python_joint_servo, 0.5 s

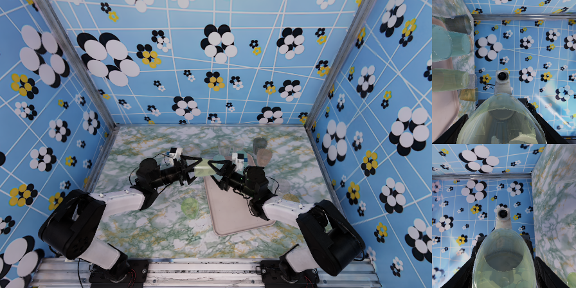R joints 31 84 30 53 -28 90, 307 -26 221, 51 86 -1, -2 0 -100, 62. L joints -26 90 36 55 42 -90, 319 21 221, 37 -93 -1, 0 -1 100, 71. Camera -112 -50 876, 63 1 -77, 0 -100 -1
right.servo_j([0.545, 1.458, 0.523, 0.921, -0.495, 1.576])
right.gripper.move(0.062)
left.servo_j([-0.462, 1.569, 0.620, 0.957, 0.729, -1.564])
left.gripper.move(0.071)

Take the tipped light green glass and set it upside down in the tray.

right.servo_j([0.545, 1.468, 0.523, 0.936, -0.496, 1.580])
right.gripper.move(0.021)
left.servo_j([-0.460, 1.569, 0.620, 0.955, 0.729, -1.559])
left.gripper.move(0.091)
